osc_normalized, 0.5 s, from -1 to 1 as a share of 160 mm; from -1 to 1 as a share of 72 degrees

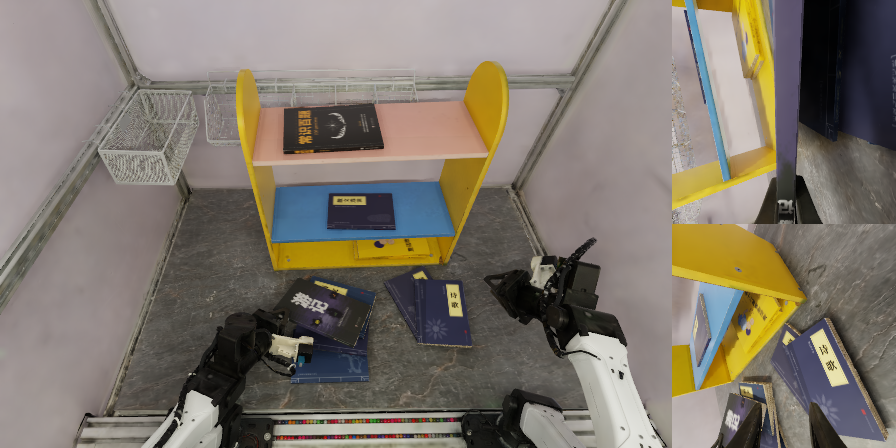R 262 -289 174, 70 34 -62, -39 -55 -74, 34. L 236 188 95, 79 -43 -45, -40 20 -89, 9. Camera -134 71 872, 64 -1 -77, -2 -100 0

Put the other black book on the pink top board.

[0.000, 0.000, 0.000, 0.000, 0.000, 0.000, 0.27, 0.003, -0.033, 0.752, -0.074, -0.149, 0.015, 1.00]
